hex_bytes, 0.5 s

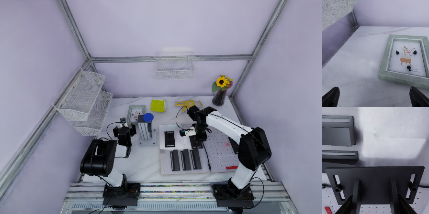R 209 766 390, 1 100 -1, -6 1 100, 52. L -275 784 496, -30 33 89, 95 12 28, 95. Camera 879, -2 76 65, 100 3 0

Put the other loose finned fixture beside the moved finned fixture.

A6B9617D47F08067F68EB800800800800800800000
